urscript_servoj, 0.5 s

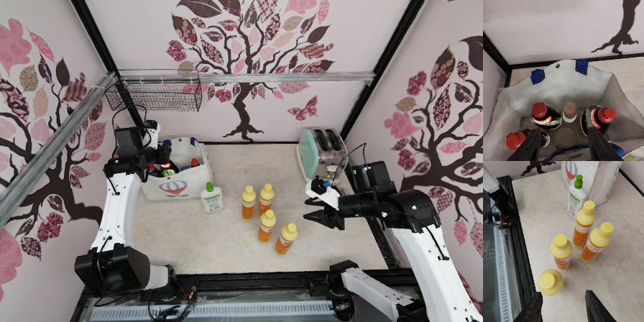R joints 14 57 82 -83 -39 -45, 149 -158 323, 25 72 -65, 94 -34 -1, 44. L joints 11 82 86 -40 14 10, 412 334 314, 81 -10 -58, -13 -99 -1, 44. Camera -107 49 856, 64 -2 -76, -3 -100 0
servoj([0.2373, 0.9862, 1.4237, -1.4462, -0.6861, -0.7786]) # right
rq_move(128) # right
servoj([0.1976, 1.4247, 1.4946, -0.7064, 0.2506, 0.1752]) # left
rq_move(128) # left

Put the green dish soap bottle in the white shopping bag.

rq_move(127) # right
servoj([0.1818, 1.4071, 1.4690, -0.7069, 0.2298, 0.1564]) # left
rq_move(126) # left
